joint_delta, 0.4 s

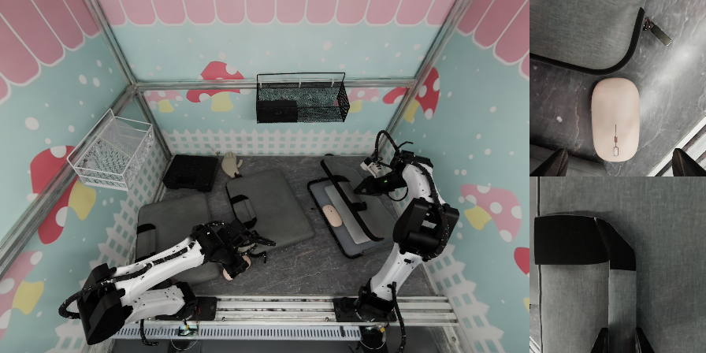R joints -21 111 99 -75 -37 -31, 389 -339 168, 25 55 -80, 27 -83 -49, 18. L joints -50 66 44 -54 1 5, 140 137 89, 14 -19 -97, -80 -60 0, 77. Camera -124 34 883, 63 1 -77, 1 -100 0

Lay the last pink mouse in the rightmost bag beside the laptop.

R500500500500500500482 L501487486502508501501
